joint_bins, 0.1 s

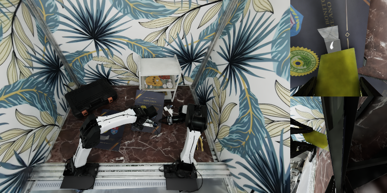R joints -10 125 71 -64 -70 -63, 323 -197 59, 0 96 -29, 54 -25 -81, 14. L joints -59 121 104 -64 -23 46, 290 -39 111, 39 8 -92, -90 24 -37, 69. Camera -116 -67 895, 63 -1 -78, 2 -100 3

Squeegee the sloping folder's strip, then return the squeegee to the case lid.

128 128 128 128 128 128 0 127 130 130 129 128 128 148
